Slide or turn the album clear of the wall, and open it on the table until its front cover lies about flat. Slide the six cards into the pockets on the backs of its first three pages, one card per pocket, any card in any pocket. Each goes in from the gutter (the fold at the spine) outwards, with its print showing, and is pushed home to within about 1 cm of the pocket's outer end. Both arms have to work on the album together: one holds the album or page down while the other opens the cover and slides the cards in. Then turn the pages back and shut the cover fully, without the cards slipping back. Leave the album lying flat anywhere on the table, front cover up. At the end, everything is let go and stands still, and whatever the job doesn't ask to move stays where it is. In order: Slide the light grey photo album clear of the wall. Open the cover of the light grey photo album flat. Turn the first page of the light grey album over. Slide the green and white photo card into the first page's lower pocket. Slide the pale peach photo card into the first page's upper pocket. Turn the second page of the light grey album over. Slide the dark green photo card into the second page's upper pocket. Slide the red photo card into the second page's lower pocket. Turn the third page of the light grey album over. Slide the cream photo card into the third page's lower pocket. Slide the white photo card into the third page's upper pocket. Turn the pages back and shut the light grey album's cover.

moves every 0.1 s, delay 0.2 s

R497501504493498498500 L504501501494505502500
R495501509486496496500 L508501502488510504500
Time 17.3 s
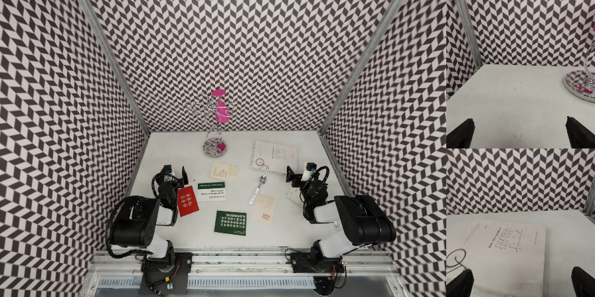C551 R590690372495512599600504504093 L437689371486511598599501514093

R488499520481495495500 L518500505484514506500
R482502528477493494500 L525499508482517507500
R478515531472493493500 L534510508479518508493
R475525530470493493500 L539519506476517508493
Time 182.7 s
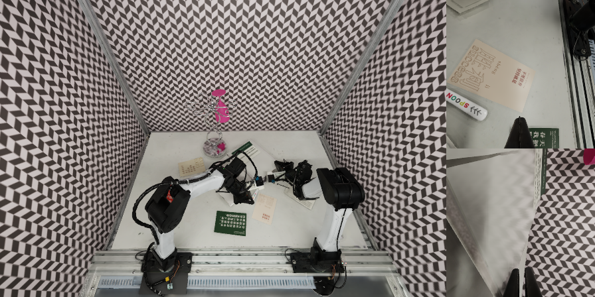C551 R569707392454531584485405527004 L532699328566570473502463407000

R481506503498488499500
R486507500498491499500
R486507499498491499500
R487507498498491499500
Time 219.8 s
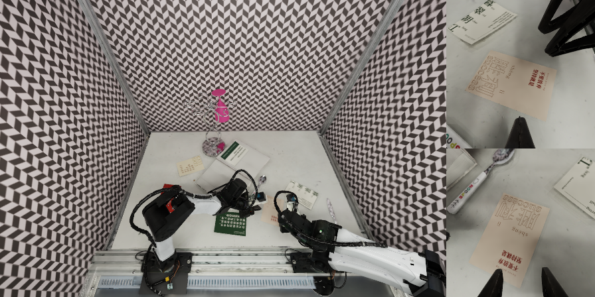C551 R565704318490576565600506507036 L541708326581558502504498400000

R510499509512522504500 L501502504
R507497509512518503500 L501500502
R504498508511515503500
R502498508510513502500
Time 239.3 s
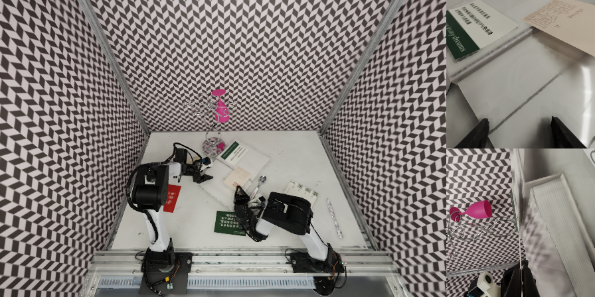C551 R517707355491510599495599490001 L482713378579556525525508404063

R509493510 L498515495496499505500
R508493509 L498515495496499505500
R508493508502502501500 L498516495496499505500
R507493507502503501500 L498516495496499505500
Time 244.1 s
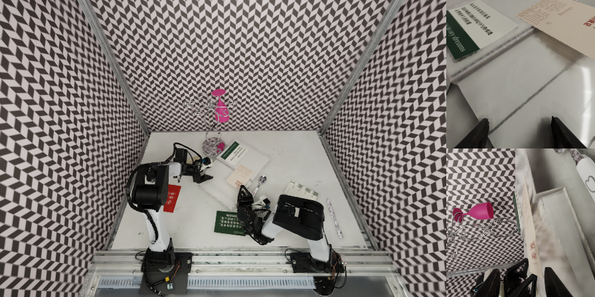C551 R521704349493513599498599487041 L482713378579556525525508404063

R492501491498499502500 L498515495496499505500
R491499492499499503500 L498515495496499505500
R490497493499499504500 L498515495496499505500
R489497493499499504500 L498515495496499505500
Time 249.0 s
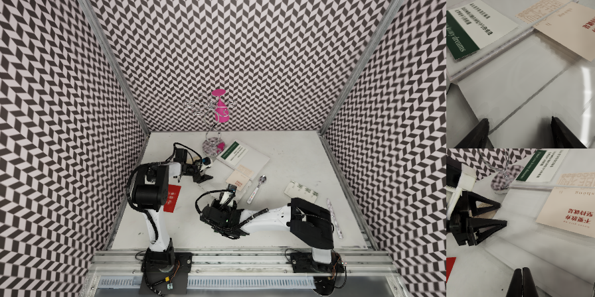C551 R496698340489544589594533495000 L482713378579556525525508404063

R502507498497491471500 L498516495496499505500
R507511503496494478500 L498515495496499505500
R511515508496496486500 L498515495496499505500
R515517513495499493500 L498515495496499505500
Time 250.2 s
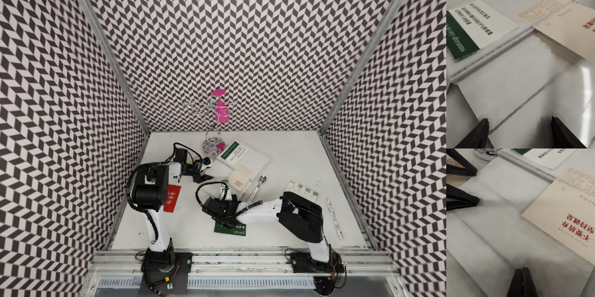C551 R502710347497557582600497506000 L482713378579556525525508403063

R507499509498502502500 L498516495496499505500
R507499509498502502500 L498515495496499505500
R506498507 L498515495496499505500
R504497505 L498515495496499505500
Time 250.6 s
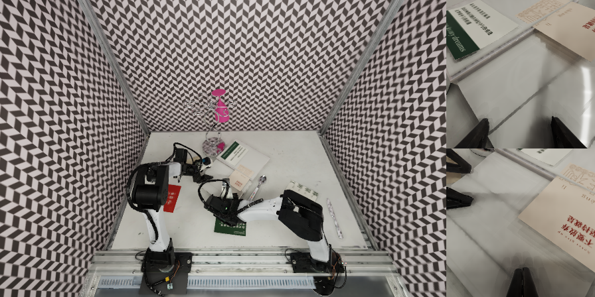C551 R503711349497559580600497506000 L482713378579556525525508403063

R503496503 L497516495496499505500
R503496503 L498515495496499505500
R504496503 L498516494496499505500
R504496503 L498515495496499505500
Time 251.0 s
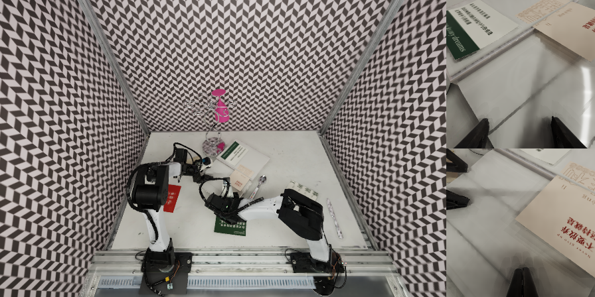C551 R503712349496560580600497507000 L482713378579556525525508403063

R503496502 L497515495496499505500
R502495502 L498516495496499505500
R500494501 L497515495496499505500
R500494501 L498516495496499505500
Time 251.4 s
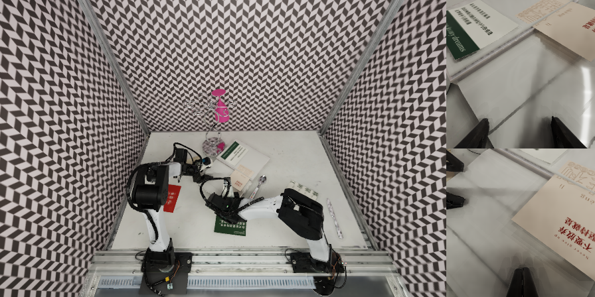C551 R504712350497561579600497506000 L482713378579556525525508403063

R500494501 L498515495496499505500
R500495501 L498515495496499505500
R500497500 L498515495496499505500
L498515495496499505500
L498515495496499505500
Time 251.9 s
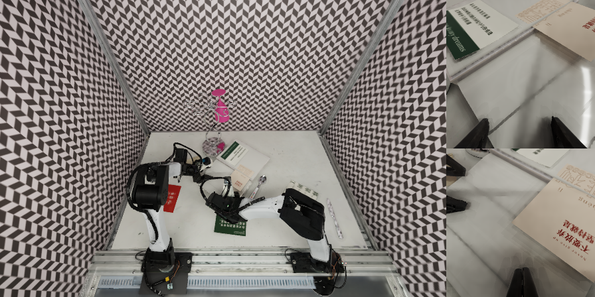C551 R504711350496560580600499505000 L482713378579556525525508403063

L498515495496499505500
R503503501499500500500 L498515495496499505500
R506507503497500499500 L498515495496499505500
R507506505 L497515495496499505500
R506504507 L498515495496499505500
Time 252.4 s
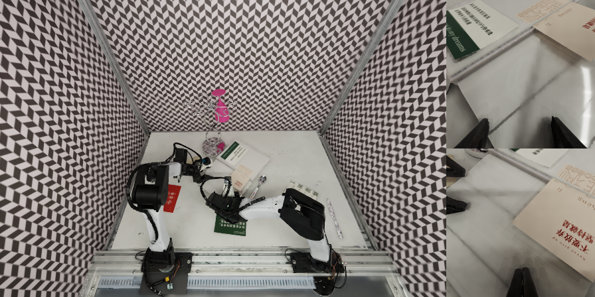C551 R505711350497560580600499505000 L482713378579556525525508403063

R505502506 L498515495496499505500
R503501506 L498515495496499505500
R502500506 L498515495496499505500
R502500506 L497516495496499505500
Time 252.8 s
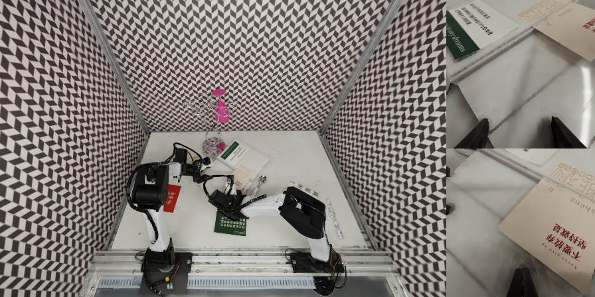C551 R508712352499562579600498503000 L482713378579556525525508403063

R502500506 L498515495496499505500
R502500507 L498515495496499505500
R502500507 L497515495496499505500
R502500507 L497515495496499505500
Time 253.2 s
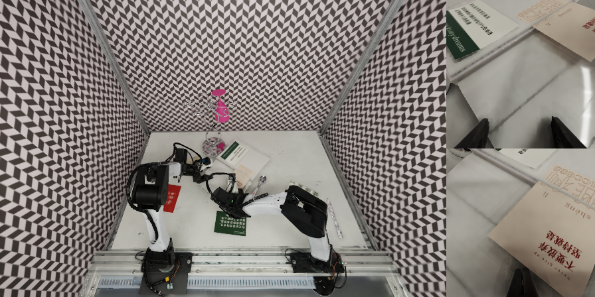C551 R509712355499562579600498503000 L482713378579556525525508403063

R504500508 L498515495496499505500
R504498510 L498515495496499505500
R505498511 L498515495496499505500
R505497512500497501500 L498515494496499505500
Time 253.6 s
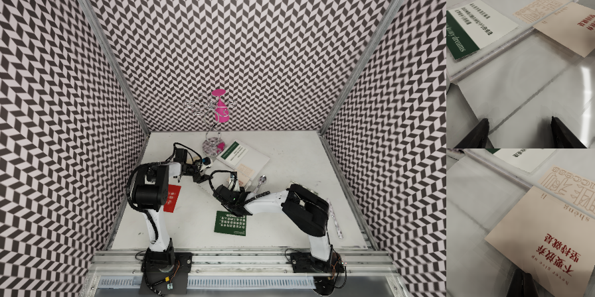C551 R511713357499562578600498503000 L482713378579556525525508403063

R505498511500497501500 L498515495496499505500
R505498511500497500500 L498515495496499505500
R504497512500497500500 L497515495496499505500
R503497512500497500500 L497515495496499505500
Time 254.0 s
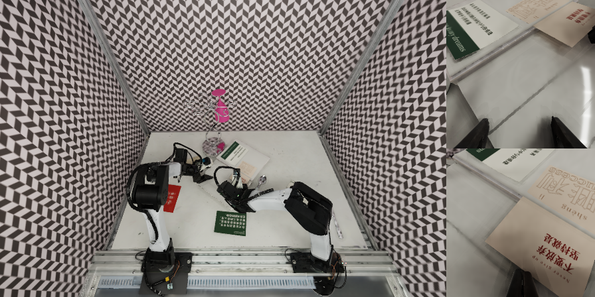C551 R515712361499562578600499502000 L482713378579556525525508403063

R504497512500497500500 L498516494496499505500
R504498511500497500500 L498516495496499505500
R505498511500497501500 L498515495496499505500
R504498511500497501500 L497515495496499505500
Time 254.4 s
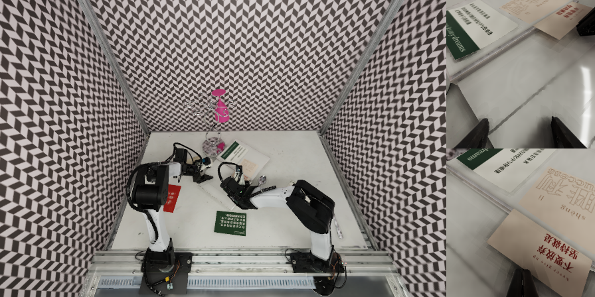C551 R518711365499562578600498502000 L482713378579556525525508403063

R503497511500497501500 L498516495496499505500
R502498510500497500500 L498515495496499505500
R501498508500496500500 L498515495496499505500
R500498507500496500500 L498515495496499505500
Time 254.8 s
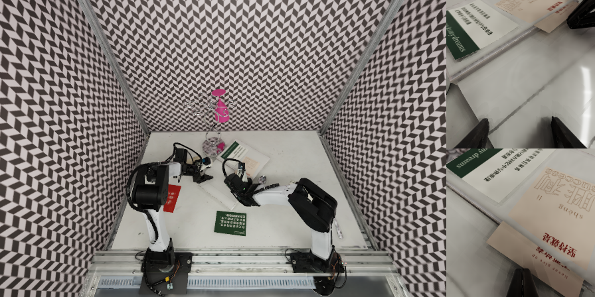C551 R521711368499562578600499502000 L482713378579556525525508403063

R501497507500497501500 L497515495496499505500
R501498508 L497515495496499505500
R500498506 L498515495496499505500
R498498504500497501500 L498515495496499505500
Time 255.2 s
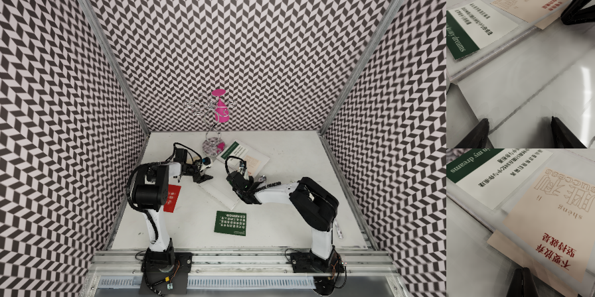C551 R522711370499562578600499503000 L482713378579556525525508403063

R496499502500497500500 L497515495496499505500
R495499501 L498516495496499505500
R495499501 L498515495496499505500
R495499501 L498515495496499505500
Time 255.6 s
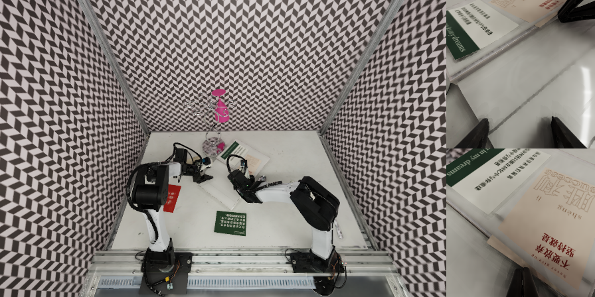C551 R523711371499563578600499503000 L482713378579556525525508403063

R496499501 L497515495496499505500
R496499501 L498515495496499505500
R497499501 L498515495496499505500
L498515495496499505500
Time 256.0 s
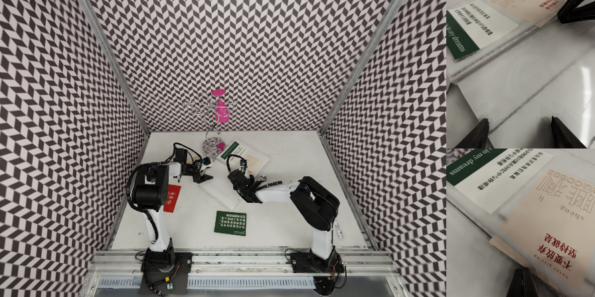C551 R523711371497563578600498505000 L482713378579556525525508403063

L498515495496499505500
L498516495496499505500
L498515495496499505500
L497515495496499505500
R498497500 L498515495496499505500
R496495499 L498515495496499505500
R496491500496500500500 L498515495496499505500
R499487500492500500500 L497516495496499505500
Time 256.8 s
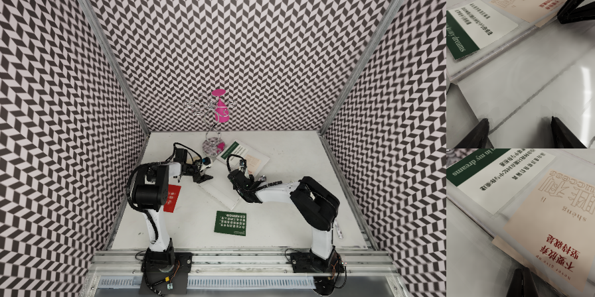C551 R522710371497562578600499505000 L482713378579556525525508403063

R503487501485500499500 L498515495496499505500
R508490501479501499500 L498515495496499505500
R513499501479501498500 L498515495496499505500
R515510498480501497500 L498515495496499505500
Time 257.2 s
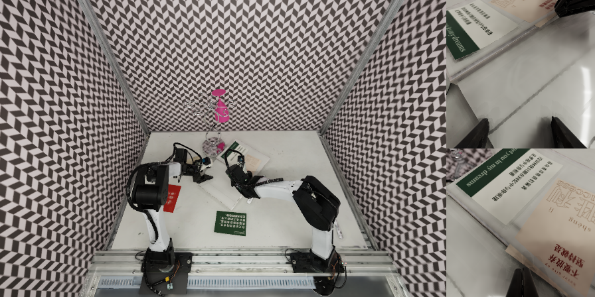C551 R519705374494567574600501507000 L482713378579556525525508403063

R514524490484500495500 L497515495496499505500
R510529487488500495500 L498515495496499505500
R507529489491500495500 L498515495496499505500
R506529491493500496500 L497515495496499505500
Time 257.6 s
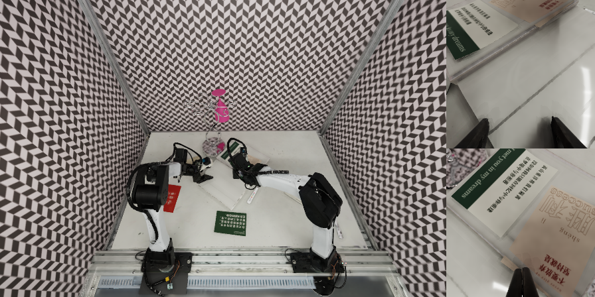C551 R522701376494575566600503505000 L482713378579556525525508403063

R506530492493500496500 L498515495496499505500
R506530492494501496500 L498515495496499505500
R506530493495501496500 L498515495496499505500
R506526494495501497500 L498515495496499505500
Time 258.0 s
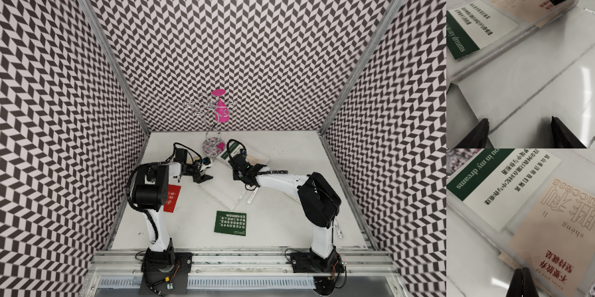C551 R522704375494577564600503506000 L482713378579556525525508403063

R506522494496501497500 L498515495496499505500
R505520495496501497500 L497515495496499505500
R505519495496501497500 L497515495496499505500
R505519495496501497500 L498515495496499505500
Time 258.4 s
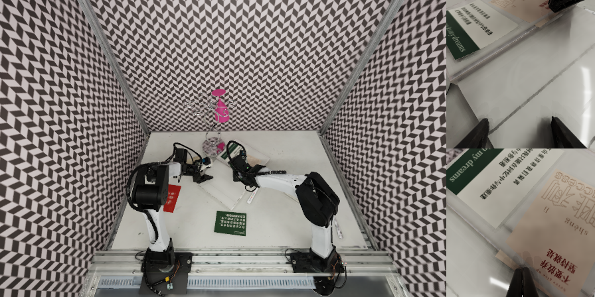C551 R522706375494577563600502506000 L482713378579556525525508403063

R506519495496501497500 L498515495496499505500
R505517495497501497500 L498515495496499505500
R504512496498501498500 L498515495496499505500
R505511496497501498500 L497515495496499505500
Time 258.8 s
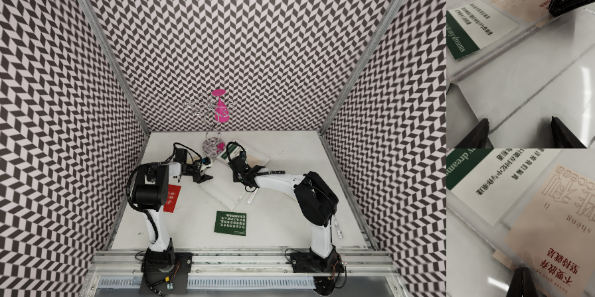C551 R522708375495578562600501506000 L482713378579556525525508403063

R504510496497500498500 L497515495496499505500
R505510495497500497500 L498515495496499505500
R505510496497500497500 L498515495496499505500
R504510495497500497500 L498515495496499505500
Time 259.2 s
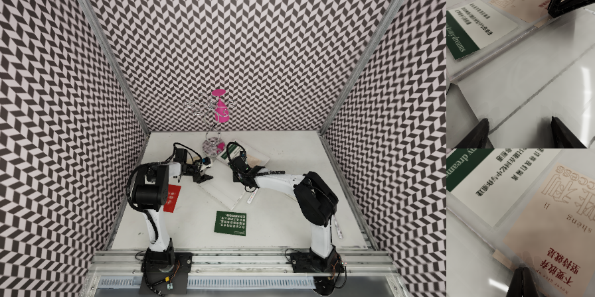C551 R522708375495578563600502505000 L482713378579556525525508403063

R504509495497500497500 L497515495496499505500
R504509495497500497500 L497515495496499505500
R504509496497500498500 L498515495496499505500
R503508496497500498500 L498515495496499505500
R503508495497499498500 L497515495496499505500
R503508496497500498500 L497515495496499505500
R503508496497499498500 L498515495496499505500
R503508495497499498500 L497515495496499505500
R503508495497499498500 L498515495496499505500
R503508495497499498500 L497515495496499505500
R503508495497499498500 L497515495496499505500
R503508495497499498500 L498516495496499505500
R504509497497499498500 L498516495496499505500
R506510499497499498500 L497515495496499505500
R507510502497499498500 L497515495496499505500
R508510504497499498500 L498515495496499505500
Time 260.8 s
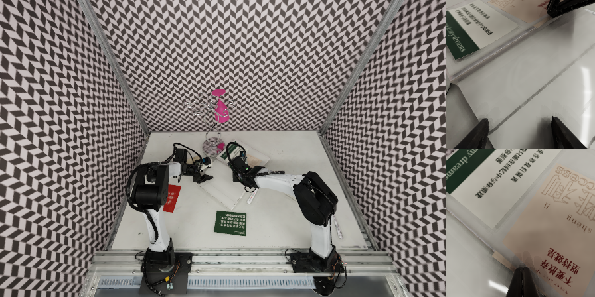C551 R522708375495577564600502505000 L482713378579556525525508403063

R510510505496499498500 L498515495496499505500
R510510505496499497500 L497516494496499505500
R509510502495499497500 L498515495496499505500
R509510502495499497500 L498515495496499505500
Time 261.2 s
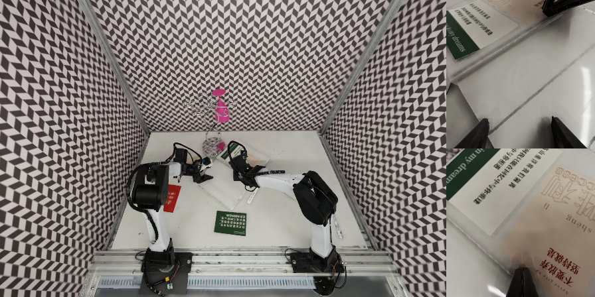C551 R523708377495576565600503504000 L482713378579556525525508403063

R510510502495499497500 L497516495496499505500
R510510502495498496500 L497515495496499505500
R510510502495498496500 L498515495496499505500
R509510500495498497500 L498515495496499505500
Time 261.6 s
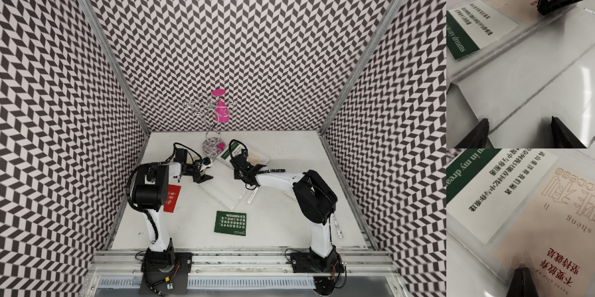C551 R524708380495576565600503503000 L482713378579556525525508403063

R507510498495498497500 L498515495496499505500
R507510498495499497500 L498515495496499505500
R507510498495499497500 L498515495496499505500
R507510498495499497500 L497515495496499505500
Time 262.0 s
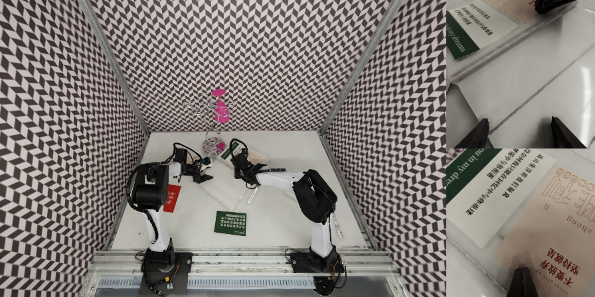C551 R524708380495576565600503504000 L482713378579555525525508403063

R507510498495499497500 L498515495496499505500
R507510498495499497500 L498516494496499505500
R507510498495499497500 L498515495496499505500
R507510498495499497500 L497515495496499505500
R507510498495499497500 L498515495496499505500
R507510498495499497500 L498515495496499505500
R507510498495499497500 L498516495496499505500
R507510498495499497500 L498515495496499505500
R508510499495499497500 L497515495496499505500
R509510499495499497500 L498515495496499505500
R509510500495499497500 L498515495496499505500
R509510500495499497500 L497515495496499505500
R509510500495499497500 L497515495496499505500
R509510500495499497500 L498515495496499505500
R509510500496499497500 L497515495496499505500
R509510500496499497500 L497515495496499505500
R509510500496499497500 L497515495496499505500
R509510500496499497500 L497515495496499505500
R509510500496499497500 L497515495496499505500
R509510500496500497500 L497515495496499505500
R509510500496500497500 L497515495496499506500
R509510500496500497500 L497515495496499505500
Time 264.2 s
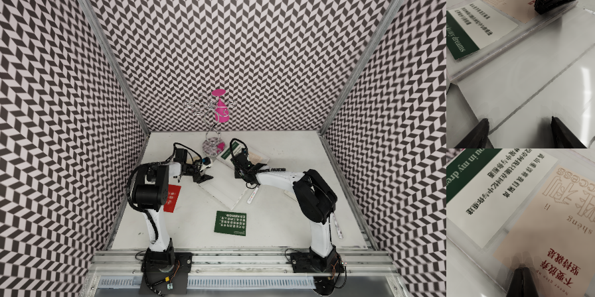C551 R524708380495576564600503505000 L482713378579555525525508403063

R509510500496499497500 L497515495496499505500
R509510500496499497500 L497516494496499505500
R509510500496499497500 L497515495496499505500
R507510498496500497500 L497515495496499505500
R506509496496500498500 L497515495496499506500
R505503496497500499500 L497515495496499506500
R504497497 L497515495496499505500
R504489498499499501500 L497515494496499505500
R503481499501499502500 L497515495497499506500
R503472499502499503500 L497515495497499506500
R502463500504500505500 L497515494496499505500
R502464500504500505500 L497515495497499505500
R500465501505500505500 L497515495497499506500
R497465504506499506500 L497515495496499505500
R496465505507499506500 L497516494496499505500
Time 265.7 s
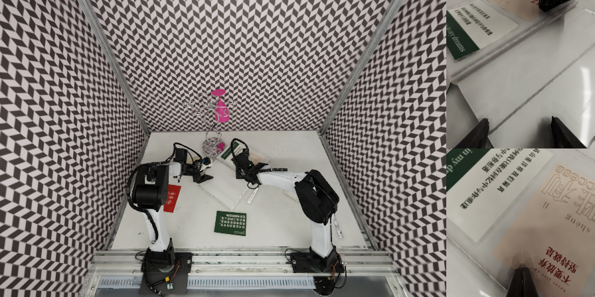C551 R526708379496578562600501505000 L482713378579555525525507403063

R496465506507499506500 L497515494496499506500
R495465506507500506500 L498515494497499506500
R494465508507500506500 L497515495497499505500
R494469508507500506500 L497515495497499505500
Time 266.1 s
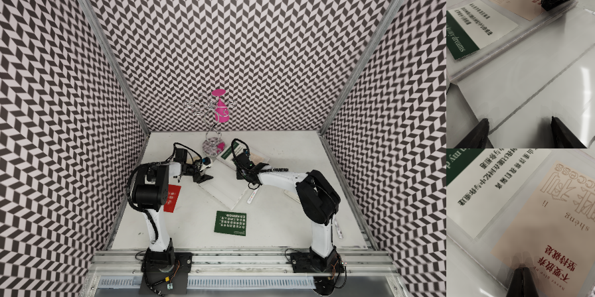C551 R527708378496579562600501505000 L482713378579555525525507403063

R494477508506500505500 L497516494496499505500
R494486507504500503500 L497516494496499506500
R495492506503500502500 L497516494496499506500
R496495505 L497515495497499505500
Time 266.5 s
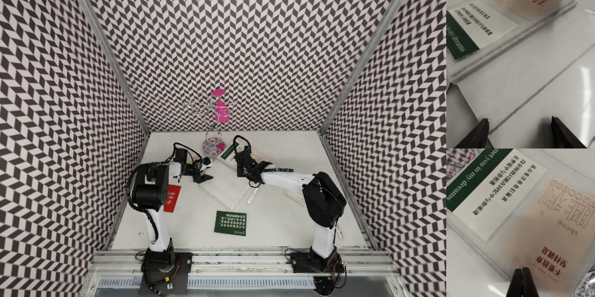C551 R526701379493576565600505505000 L482713378579555525525507403063

R498499503 L497515495497499505500
R499501502 L497515495496499505500
L497516494496499506500
L497516494496499506500
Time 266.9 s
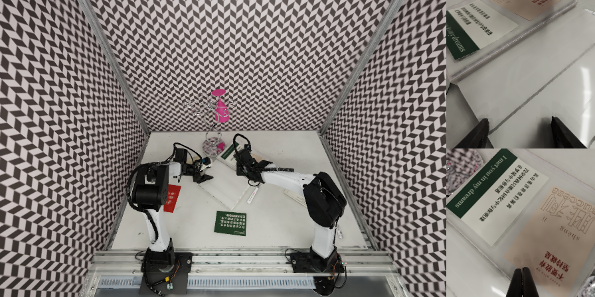C551 R525699380492575566600507505000 L482713378579555525525507403063

L497515495497499505500
R500502500 L497515495497499505500
R500502500 L497515495497499505500
R500502500 L497516494496499506500
R501503500 L497516494496499506500
R501503499 L497516494496499505500
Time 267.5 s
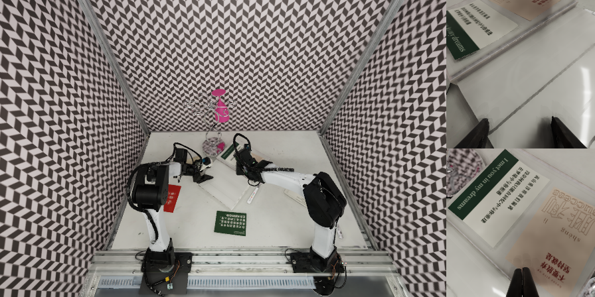C551 R525699380491574567600507505000 L482713378579555525525507403063

R501503499 L497515495497499505500
R500498498500497495500 L497500495497499506500
R498492497502494490500 L497485494496499506500
R498488496503492487500 L497472495497499505500
R496487493503492484514 L489461499498499505500
R493488489503491483506 L481451505
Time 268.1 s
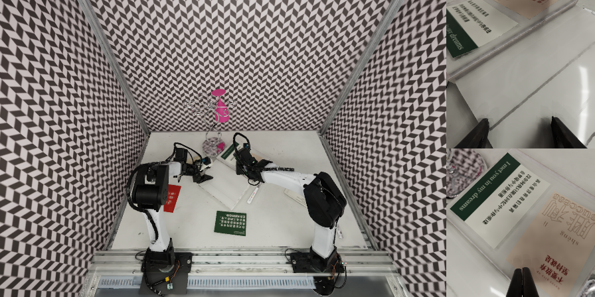C551 R525697381492573568600504508000 L482713377578558523525505403063

R492488487503491483500 L476441514505500500500
R492491485503491482507 L467445520508500499500
R492493484502492482513 L462454519508501498500
R490494484503492482508 L461463518507502497500
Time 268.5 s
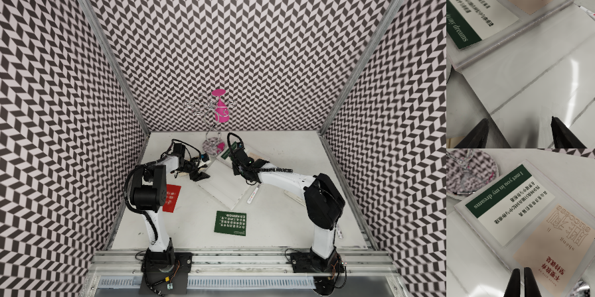C551 R521692379494571570598490518006 L477708378574564519526499403063

R494497488502494486500 L474473512505503496500
R493501486502494485513 L478490509504503495500
R490503484501494483513 L480500508504503495500
R485501481502493482507 L476503514506503495500
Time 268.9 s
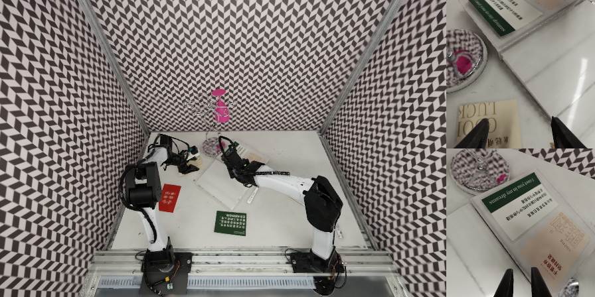C551 R516688375497568573594478526019 L463703384572565522528502404063

R477500476503490480513 L482494514507502495500
R476501472504489478513 L492483512509502495500
R485503479503493482507 L502475509509502495500
R485505479504493481514 L504472510509502495500
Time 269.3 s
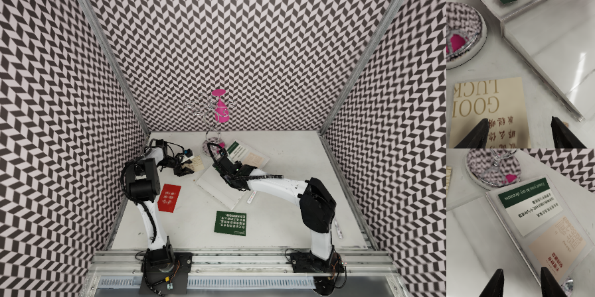C551 R509687370499566575587464534037 L456711385573566520527499404063

R484505478504493479513 L504473510509501495500
R487505483504494482507 L504473510508501495500
R482506478504492481513 L503476508507501495500
R481508475505491479513 L502479507506501497500
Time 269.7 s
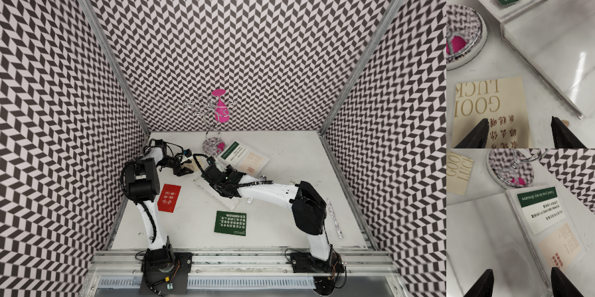C551 R500687364501563578577450540054 L456710385574565520526500403063

R486507481504494482507 L501484504505500498500
R483510478505492480514 L500490501
R483511478505491478514 L500493500
R479513477507490475520
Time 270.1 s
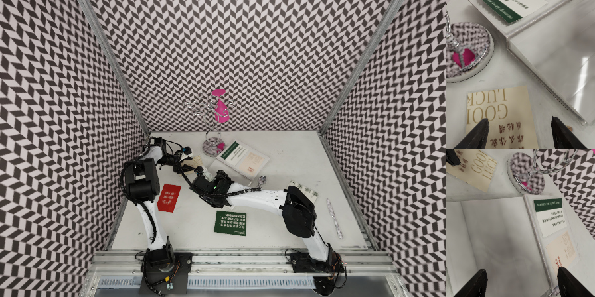C551 R492689357501559580564438545069 L457705387576561522525504403063

R477516475507488474513 L499504498
R481519477507488473507 L499506498
R485520481507488473500 L499505498
R490521488508488473500 L499504499
